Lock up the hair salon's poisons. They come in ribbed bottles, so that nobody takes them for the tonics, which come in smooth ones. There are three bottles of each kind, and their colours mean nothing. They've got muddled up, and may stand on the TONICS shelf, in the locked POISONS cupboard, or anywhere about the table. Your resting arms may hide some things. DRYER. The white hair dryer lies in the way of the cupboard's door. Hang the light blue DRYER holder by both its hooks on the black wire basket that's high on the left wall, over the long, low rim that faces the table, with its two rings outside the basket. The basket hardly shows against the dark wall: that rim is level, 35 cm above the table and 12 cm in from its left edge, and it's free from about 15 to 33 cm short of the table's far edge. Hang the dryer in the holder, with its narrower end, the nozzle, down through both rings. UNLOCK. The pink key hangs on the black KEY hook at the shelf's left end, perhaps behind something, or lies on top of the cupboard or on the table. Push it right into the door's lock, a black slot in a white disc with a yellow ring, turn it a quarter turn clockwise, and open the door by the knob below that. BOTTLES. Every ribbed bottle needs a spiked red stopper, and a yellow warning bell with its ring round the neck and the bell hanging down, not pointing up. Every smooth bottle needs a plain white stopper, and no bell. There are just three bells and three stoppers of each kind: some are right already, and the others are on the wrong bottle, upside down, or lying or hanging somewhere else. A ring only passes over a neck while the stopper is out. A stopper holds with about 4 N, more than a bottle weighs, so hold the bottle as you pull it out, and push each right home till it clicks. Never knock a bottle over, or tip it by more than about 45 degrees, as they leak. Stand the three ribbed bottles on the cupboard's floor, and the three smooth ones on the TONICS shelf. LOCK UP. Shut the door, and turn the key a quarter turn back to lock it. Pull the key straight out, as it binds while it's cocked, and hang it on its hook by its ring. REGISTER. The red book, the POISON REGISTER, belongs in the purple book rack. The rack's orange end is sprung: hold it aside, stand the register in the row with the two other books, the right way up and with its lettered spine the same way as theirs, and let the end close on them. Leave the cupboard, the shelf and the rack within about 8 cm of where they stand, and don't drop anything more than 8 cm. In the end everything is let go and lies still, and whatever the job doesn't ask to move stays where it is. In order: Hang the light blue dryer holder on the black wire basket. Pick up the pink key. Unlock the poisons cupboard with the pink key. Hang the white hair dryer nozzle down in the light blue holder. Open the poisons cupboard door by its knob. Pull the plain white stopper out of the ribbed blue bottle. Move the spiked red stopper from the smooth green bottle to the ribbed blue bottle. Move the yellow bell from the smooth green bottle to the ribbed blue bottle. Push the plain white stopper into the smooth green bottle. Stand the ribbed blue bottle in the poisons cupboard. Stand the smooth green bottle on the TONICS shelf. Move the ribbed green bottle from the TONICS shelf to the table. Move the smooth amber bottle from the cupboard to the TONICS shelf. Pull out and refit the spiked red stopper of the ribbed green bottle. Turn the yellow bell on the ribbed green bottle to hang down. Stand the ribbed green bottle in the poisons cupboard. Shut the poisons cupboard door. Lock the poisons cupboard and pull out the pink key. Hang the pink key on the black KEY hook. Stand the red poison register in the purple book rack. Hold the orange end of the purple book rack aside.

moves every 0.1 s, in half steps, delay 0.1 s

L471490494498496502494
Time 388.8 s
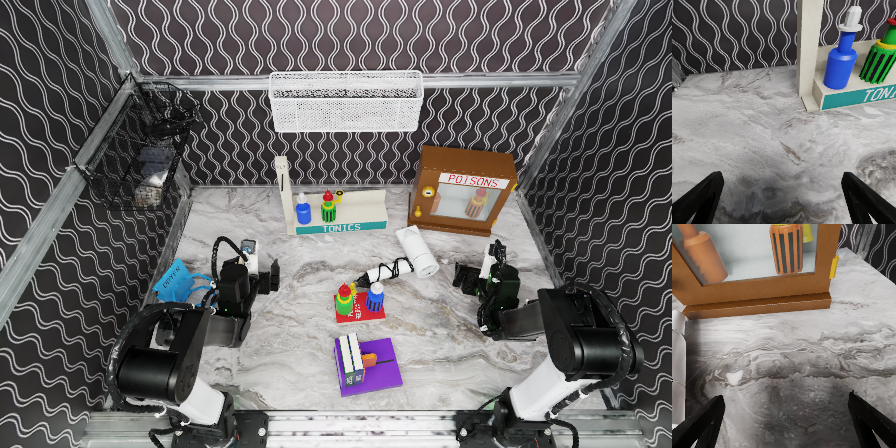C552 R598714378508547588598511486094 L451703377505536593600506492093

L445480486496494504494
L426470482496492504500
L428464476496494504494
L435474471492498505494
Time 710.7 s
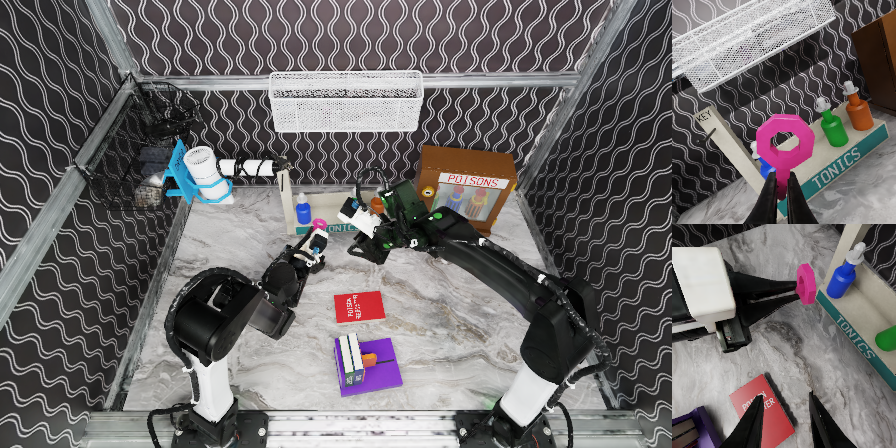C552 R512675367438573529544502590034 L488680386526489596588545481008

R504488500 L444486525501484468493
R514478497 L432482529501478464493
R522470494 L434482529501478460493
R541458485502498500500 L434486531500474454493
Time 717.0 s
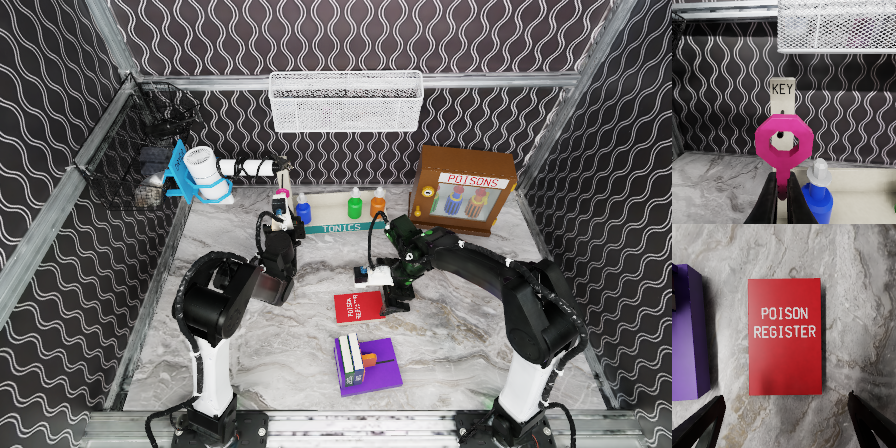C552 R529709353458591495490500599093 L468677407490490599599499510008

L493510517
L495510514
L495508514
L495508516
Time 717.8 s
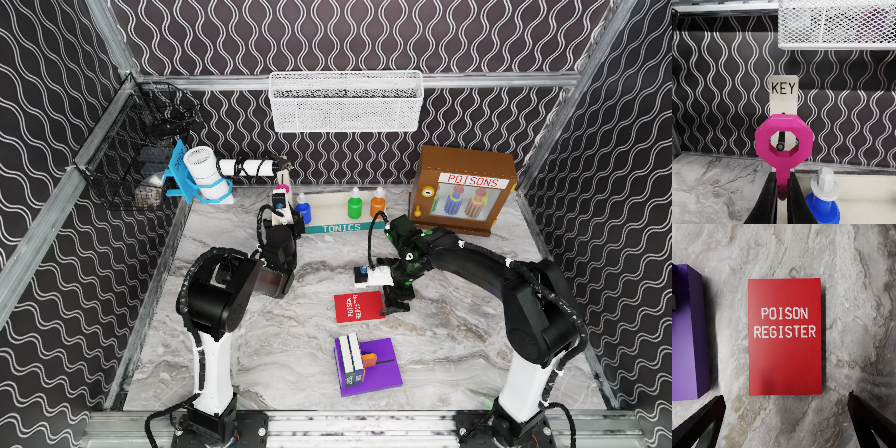C552 R529709353458591495490500599093 L467679412489491599599499511008

L495506516
L495504516
L495504514
L495506514
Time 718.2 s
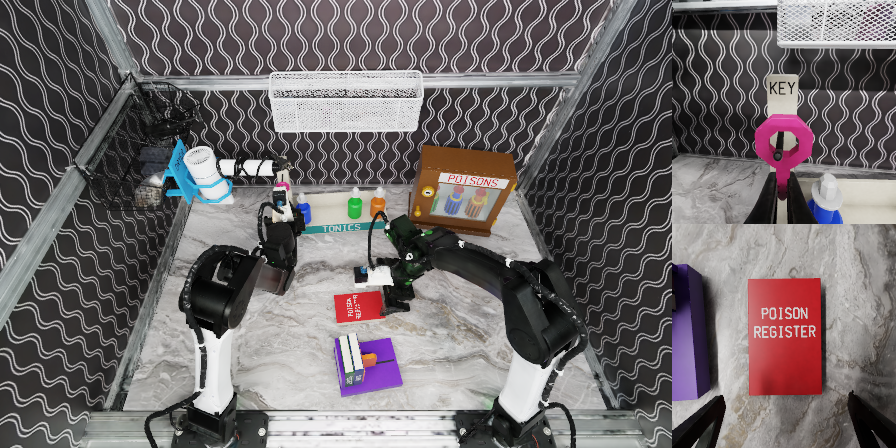C552 R529709353458591495490500599093 L467679414489490599599499511008

L495508516
L495508516
L495508516
L495510514
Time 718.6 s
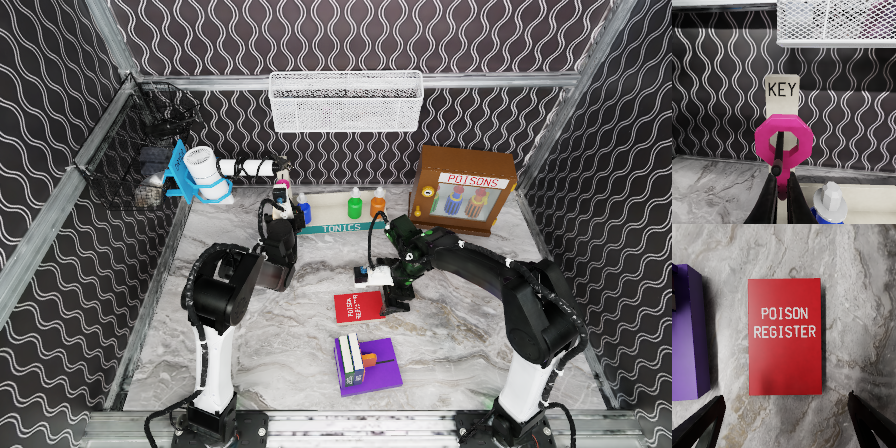C552 R529709353458591495490500599093 L467679416489490599599499511008

L495510514
L497510508
L496508504
L496504502
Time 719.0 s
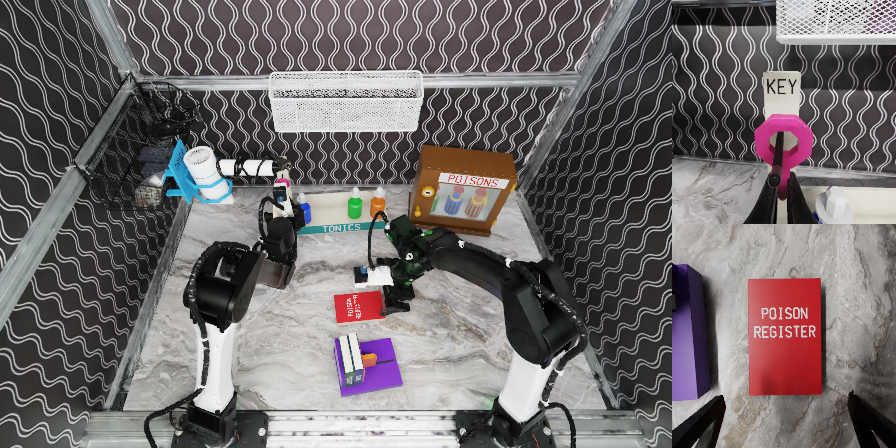C552 R529709353458591495490500599093 L467680418489491599599499511008

L496504502
L496504502
L496502502
hold
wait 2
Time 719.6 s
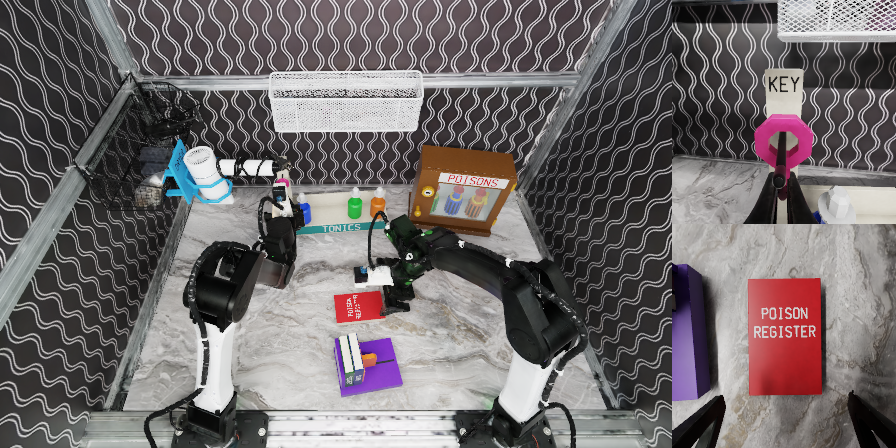C552 R529709353458591495490500599093 L466680418489492599599499511008

hold
R492522499 L500500498502500498525
R486546497500498500500 L500500498502500498525
R484562495 L500500498502500500519
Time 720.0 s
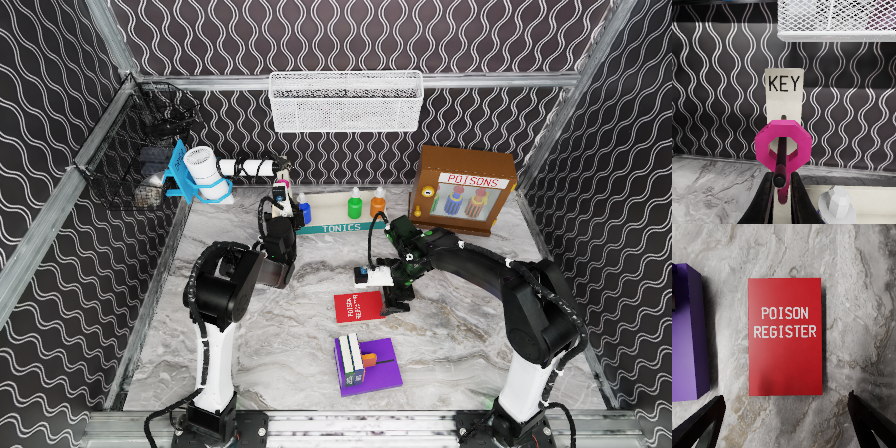C552 R529711352458591496489500599093 L466681418489492599599499511032

R480572498
R484574503 L503500482
R487570507 L503500464
R489548509 L505502435
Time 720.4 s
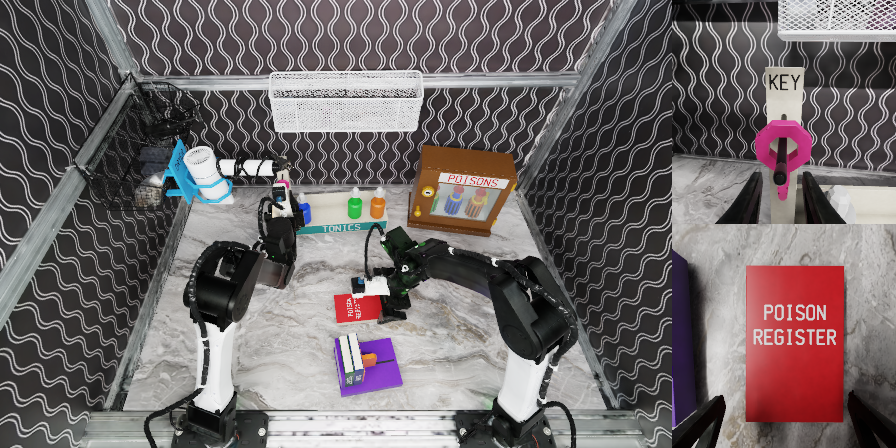C552 R528720351458591494488501599093 L466682417489492599599498511032

R491530509 L504496421
R491518507 L510470421506500498500
R494516504 L511448433512500495500
R496516500 L506448443514498495500
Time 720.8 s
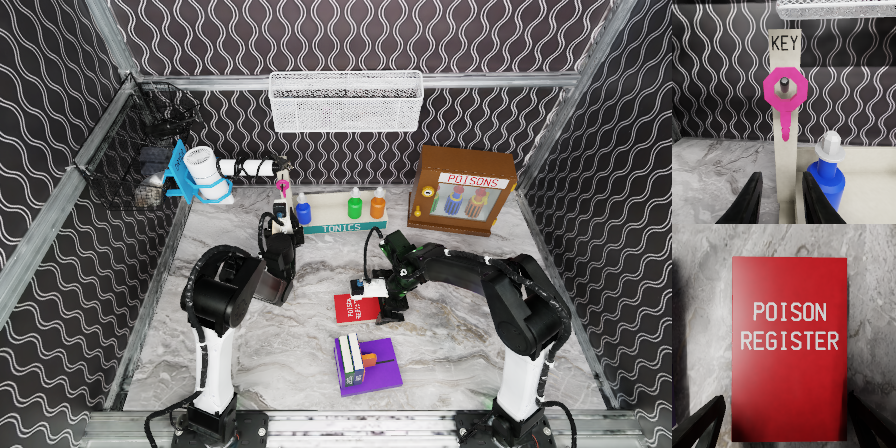C552 R527722352457590496488499599093 L467686407491496600600500509032

R496516498 L500460450512496497500
R496516498 L500472456508496497500
R498510498 L501472462506498498500
R500504500 L501468466508498497500
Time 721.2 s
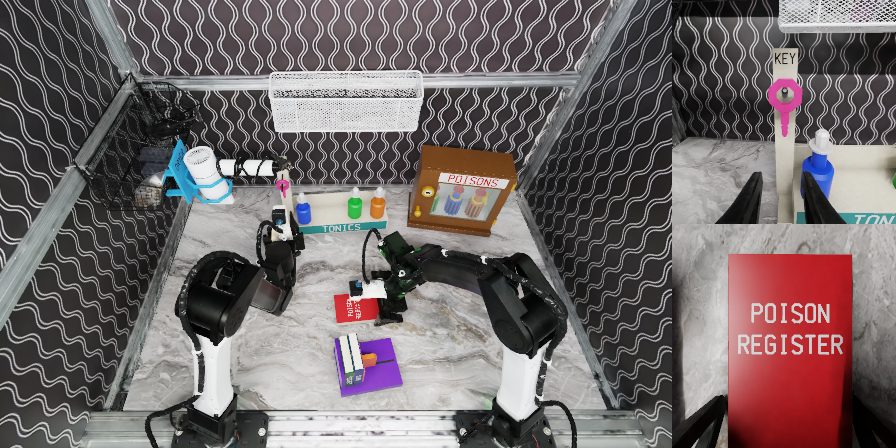C552 R527724351458591495488500599093 L468685401490495599600499510032

L499468468508498497500
L501472468508498497500
L501474466506498500500
L502472472506498500500
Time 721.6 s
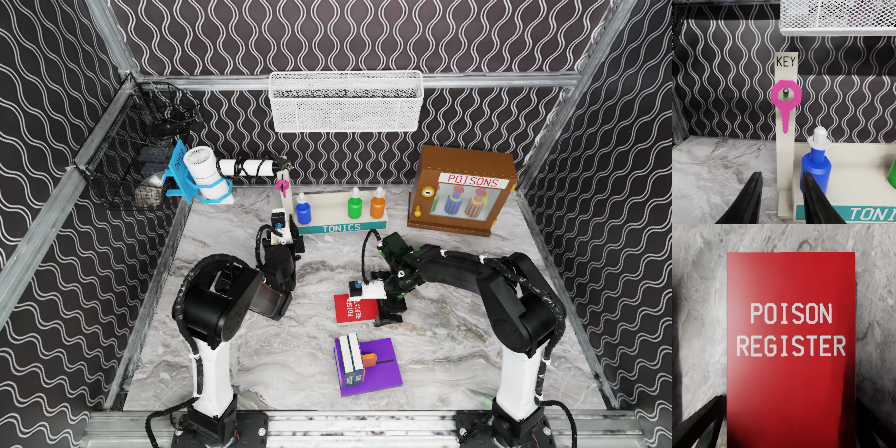C552 R527724352458591495489500599093 L468684399490494599600499510032

L500472478506498500500
L501472484506498500500
L499476484506498500500
L501478484
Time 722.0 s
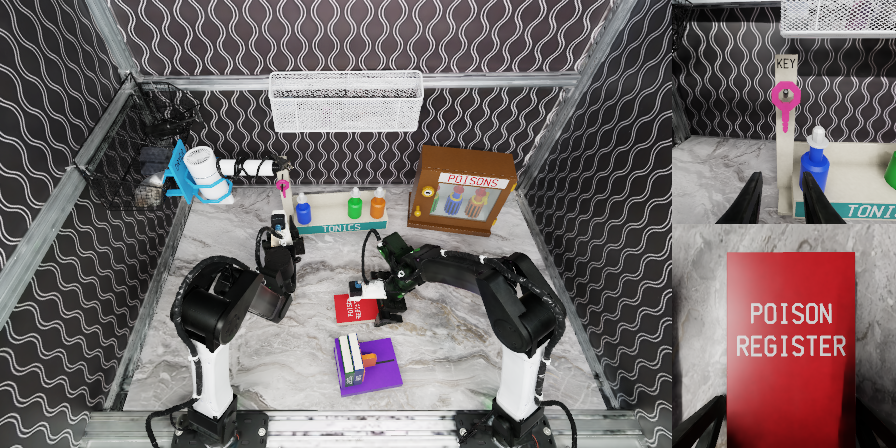C552 R527724352458591495489500599093 L468683397490493599599499510032

L501480488
L499486492
L498496496
hold
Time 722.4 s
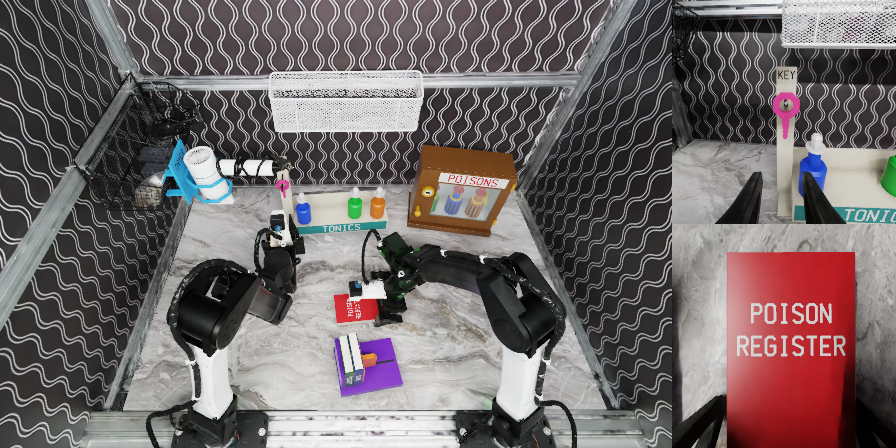C552 R527724352458591495489500599093 L468681396489491599599498511032

hold
hold
R500500502500498500473
R500500502500498500473
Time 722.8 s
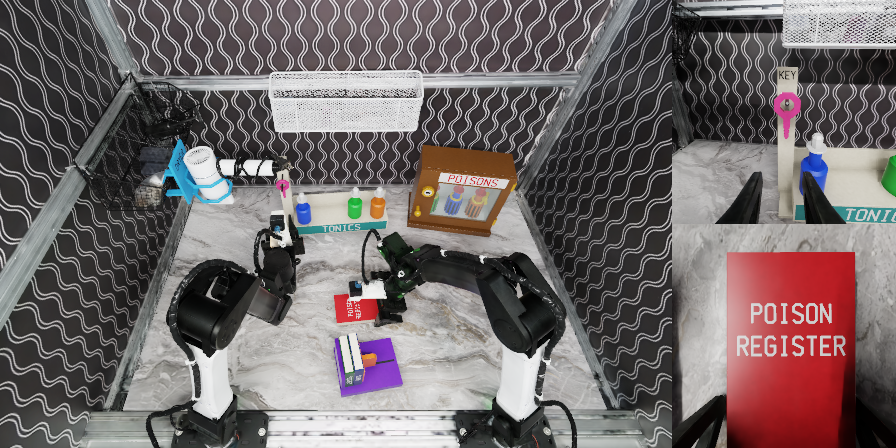C552 R527724352458591495489500599081 L468681396489491599599498511032

R500500502500500498486
R500500502500500498487
R500500502500500498487
R500500502500500500487
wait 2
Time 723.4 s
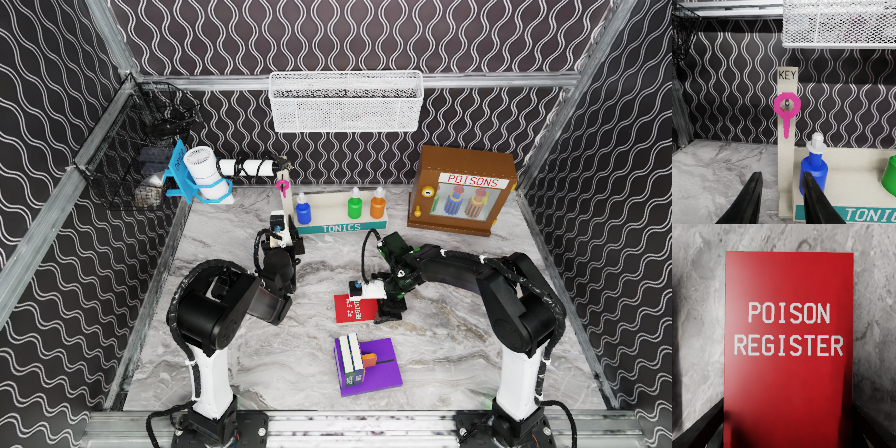C552 R527724352458591495489501599080 L468681396489491599599498511032

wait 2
R500472502 L500502500491500485500
R500442502504500500490 L500504498484500471500
R498426504520502502490 L502506498475500460500
R495416508537504505490 L504512498470500454500
R493412509551504508490 L506524500464502453500
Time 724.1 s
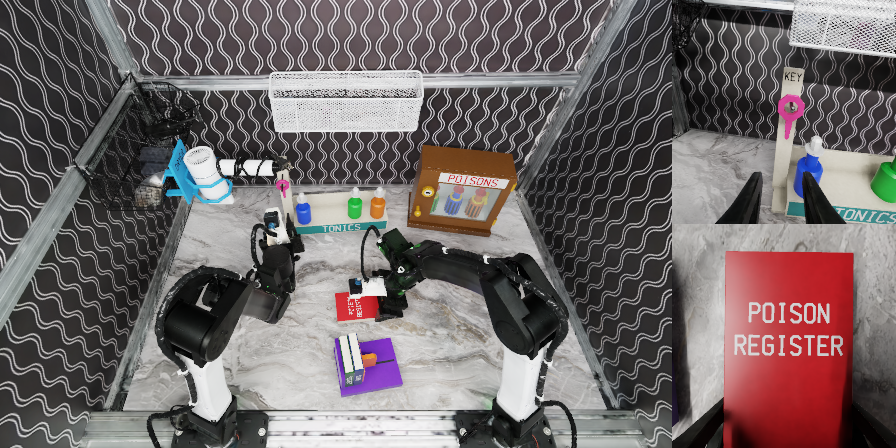C552 R528718352461592499489496599080 L467679395488499599598484511032

R491420513555506508490 L508528501462504453500
R492430521559508507490 L510528499460504453506
R490434529561510509490 L510526499460506451506
R490430531563510511490 L514524497458506453500
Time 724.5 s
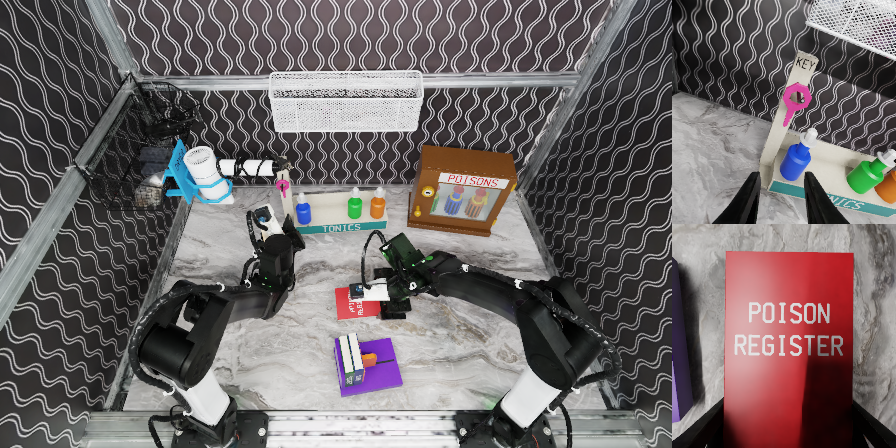C552 R528710350461589523488470595080 L469680394492518598591461515038

R487422535565512513490 L511524493456506453500
R485416539565512515490 L511520489454506455500
R485410539567512515490 L513518485452506456500
R487410541568512517490 L515514481452506456505
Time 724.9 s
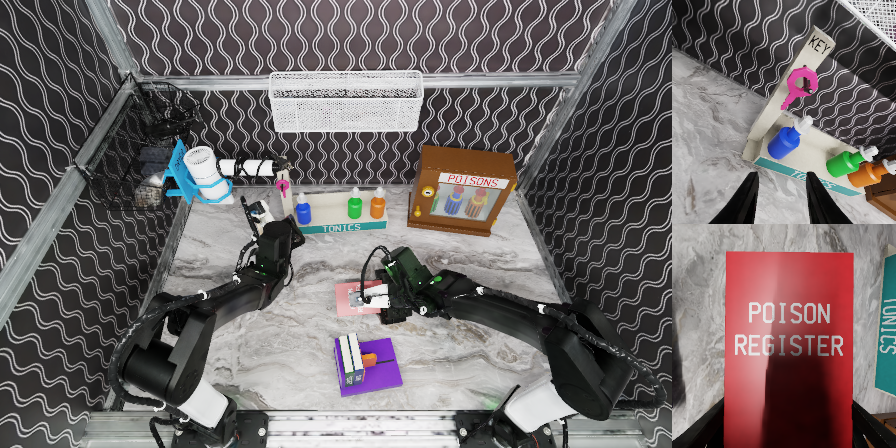C552 R527703352462580546490447584080 L471680393501537593581446520039

R489406539570512517490 L516512477450504458505
R489402539572510516490 L518508470448504458500
R487398537572510518490 L520504468449504460500
R489392537574510518490 L519500464449502460500
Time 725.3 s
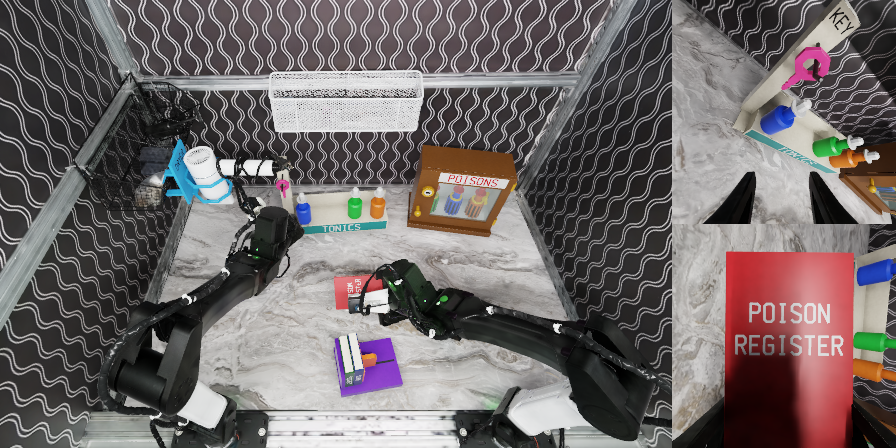C552 R527698353462568563491430570080 L473679391511552585571437530042

R489388535574512520490 L519498460447502462500
R491382535574512520490 L521494456447502462500
R493376533576512522490 L520494454445502462500
R496372530576512524490 L522498452443500462500
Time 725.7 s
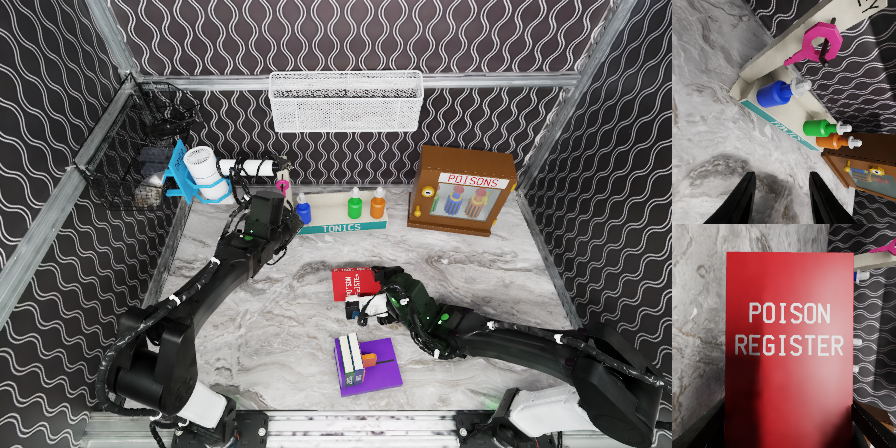C552 R526692355463549579490414549080 L476675387523565573560432542042

R498370526576512526490 L522502452441500463500
R498366524576512526490 L524508452439500465505
R500368522576512526490 L524510450439500465505
R503374518574510526490 L526508448439498465500
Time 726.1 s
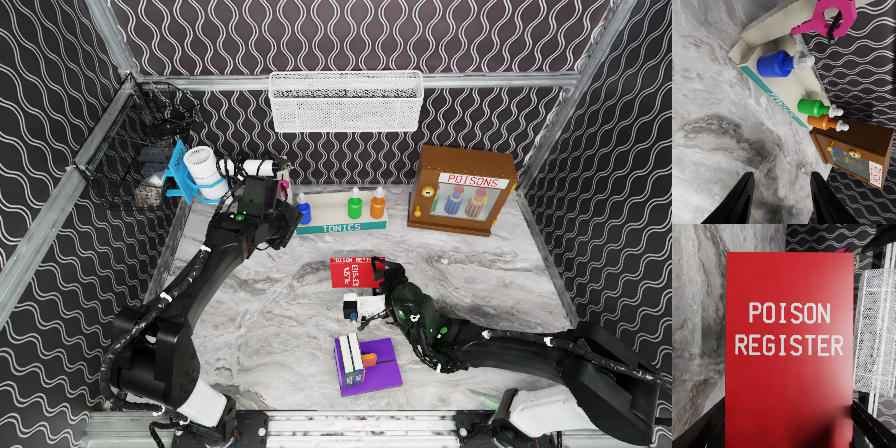C552 R524683358463524590492403523080 L480671383535574558548433557047

R507374511574510526490 L526502446439498463500
R510386505558508527490 L526496448439498463500
R512396499544508529490 L526494448439498463500
R516410495530506528490 L526492446439498463500
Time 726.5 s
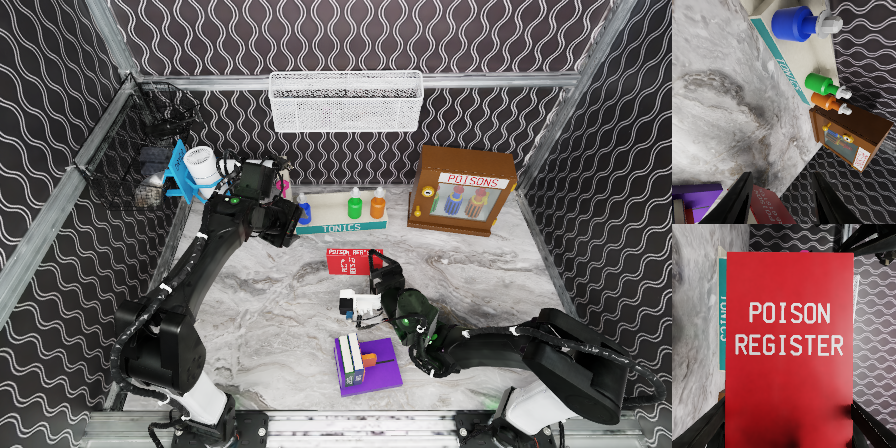C552 R523676361464503593493400500080 L483668378548577541536440571047

R515428493522504524490 L528490444439498463500
R513444493518504521490 L528486444437496463500
R513448493516504521490 L528484444437496463500
R513450493514502521490 L528482444437496461500
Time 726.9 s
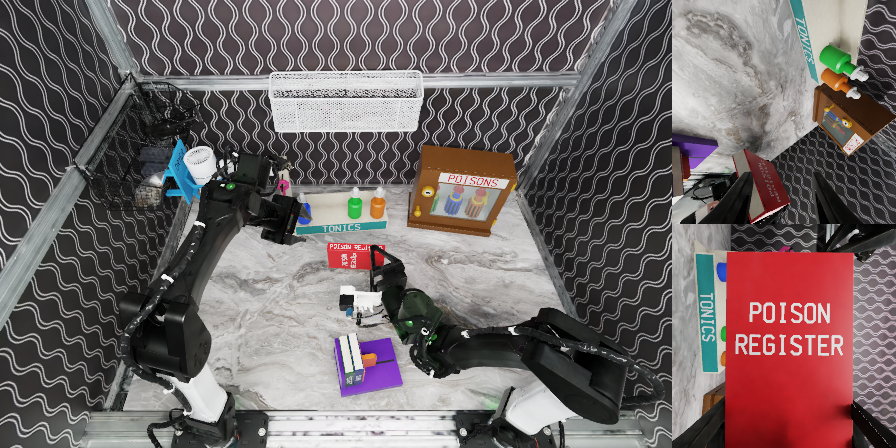C552 R524672360465497594496400495080 L488664372562575523525453585047

R510458495511502517490 L528480444437496461500
R508464495509500515490 L528478448441496463505
R506470498507500511490 L524478454445496466505
R502482498505500508490 L521480458451496470500
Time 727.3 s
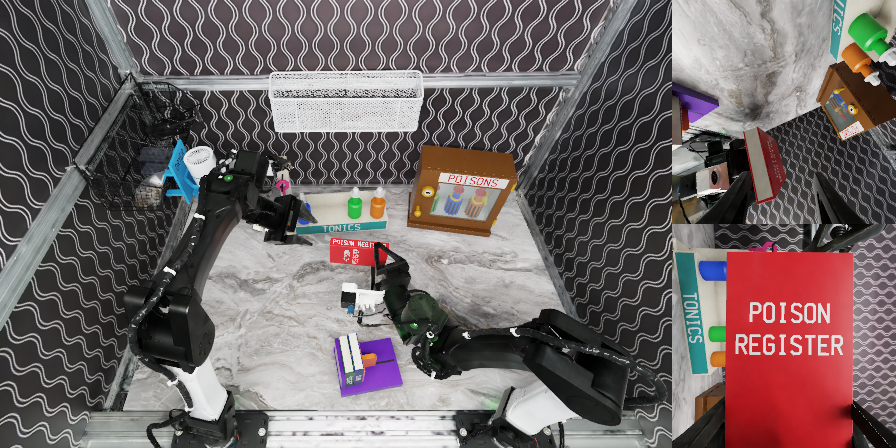C552 R525668360466491594502400491080 L491661367572569510519467592052

R500494500 L514486469460496479500
L512488473464496481500
R498508500 L510490477467496483500
R498508500 L510488477465496483500
